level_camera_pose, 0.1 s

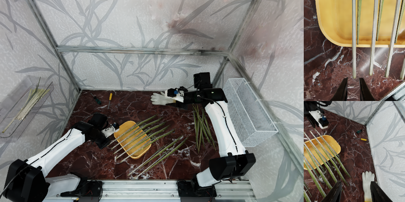R 101 532 453, -77 54 34, 7 -45 89, 44. L -239 784 333, 17 97 18, 68 2 -74, 20. Camera 895, 2 77 64, 100 -3 0
R525633363423554534507455589044 L440696333517597518568502426020

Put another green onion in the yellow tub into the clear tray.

R523631362419551529505456590045 L441696333519597517569500427021
